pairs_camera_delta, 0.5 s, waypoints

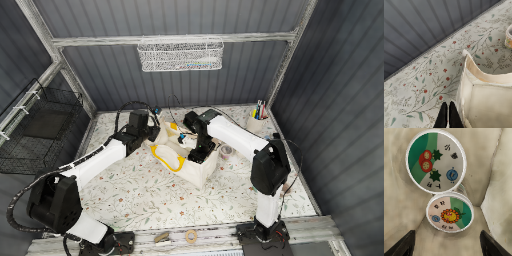R 37 140 768, -7 70 71, 53 -58 62, 73. L -183 -11 825, 13 -26 96, 86 51 2, 5. Camera 825, -1 -65 -76

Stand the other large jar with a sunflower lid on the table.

R: position x=+8 y=+23 z=+19 rotation rx=-5.4 ry=+3.2 rz=+0.4 grip=+1 | L: grip=-5
